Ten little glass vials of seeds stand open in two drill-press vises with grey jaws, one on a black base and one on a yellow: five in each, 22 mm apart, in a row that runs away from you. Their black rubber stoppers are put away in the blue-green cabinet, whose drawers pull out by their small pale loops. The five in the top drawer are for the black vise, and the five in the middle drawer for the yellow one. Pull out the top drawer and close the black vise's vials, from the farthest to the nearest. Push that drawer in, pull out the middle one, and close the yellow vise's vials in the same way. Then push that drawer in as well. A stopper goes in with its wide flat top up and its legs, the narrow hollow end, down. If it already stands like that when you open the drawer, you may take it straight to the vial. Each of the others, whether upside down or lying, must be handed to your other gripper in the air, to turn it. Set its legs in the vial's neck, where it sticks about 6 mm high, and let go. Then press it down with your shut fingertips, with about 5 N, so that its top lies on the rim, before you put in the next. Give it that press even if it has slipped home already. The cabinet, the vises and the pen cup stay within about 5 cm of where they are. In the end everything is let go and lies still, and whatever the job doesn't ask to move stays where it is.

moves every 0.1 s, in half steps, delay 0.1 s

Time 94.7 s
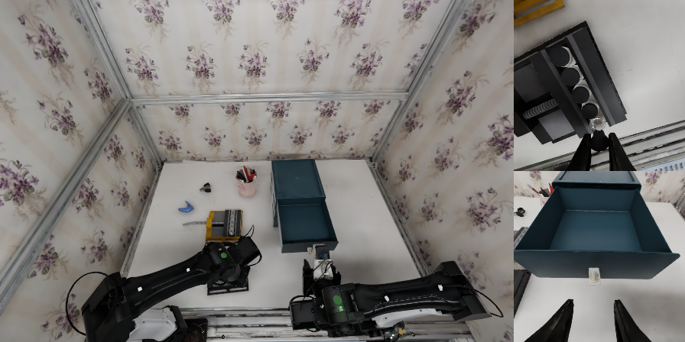C548 R538679316498550586600499503041 L476706314506598518594500465015

hold
hold
L500502504500500500508
L497506505499498502500
L497510505
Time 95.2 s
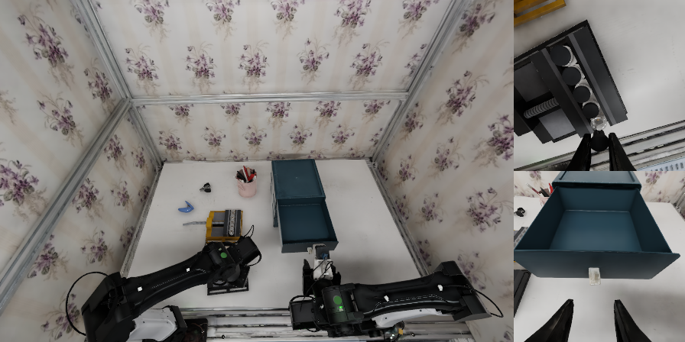C548 R538679316498550586600499503041 L475706314506598518594501466016

L499514502497500505500
L500514500
L502514501497500505500
L502516501497500505500
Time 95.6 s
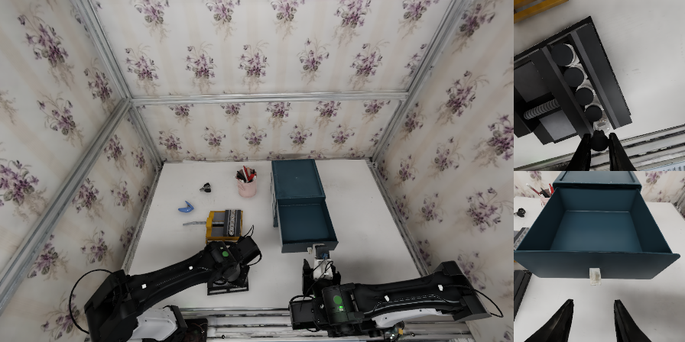C548 R538678316497550586600499503041 L475707314504598517594502467016

L500520500497500507500
L496526498494500508500
L495524497495500511500
L493516497497500507500
